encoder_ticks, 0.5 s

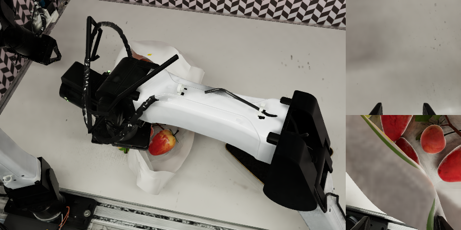R joints 75 125 118 -69 7 68, 142 157 128, 18 19 -96, 11 -98 -17, 63. L joints 25 88 65 -42 16 31, 347 415 125, 48 -9 -87, -18 -98 0, 39. Camera -129 -12 690, 53 11 -84, 20 -98 -1
2904,3475,3392,1269,2127,2823,63,2336,3054,2792,1573,2230,2406,39

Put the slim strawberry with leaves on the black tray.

2905,3559,3498,1186,2100,2778,64,2336,3054,2792,1573,2230,2406,40
